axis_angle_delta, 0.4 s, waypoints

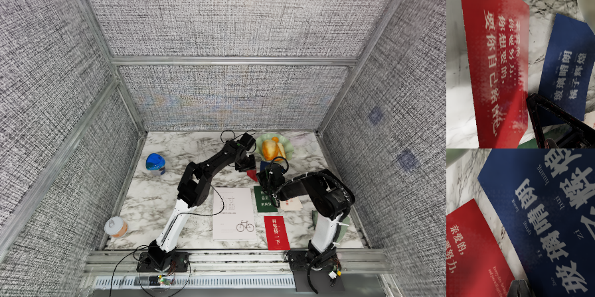R 406 -134 12, 72 29 -63, -51 -41 -76, 0. L 409 -83 68, 12 -44 -89, -3 -90 44, 40. Camera -128 68 889, 64 -1 -77, -1 -100 0

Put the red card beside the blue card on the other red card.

right position: -0.8 0.1 -1.0; rotation: -0.06 0.96 0.26 1.9
left position: 0.4 -0.9 1.5; rotation: -0.44 -0.74 -0.50 3.0; gripper: 4.0
